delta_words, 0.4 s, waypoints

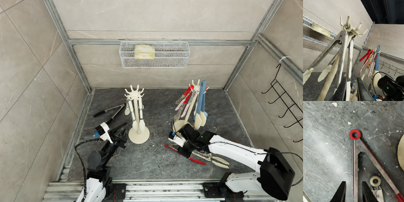R 179 817 313, -28 94 18, 54 0 84, 27. L -110 591 340, 55 -37 75, 63 -41 -66, 17. Camera 886, 1 77 64, 100 -1 0

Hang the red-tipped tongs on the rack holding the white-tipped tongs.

R left 3 down 53 away 6 ccw 1 open 1 L right 0 open 1
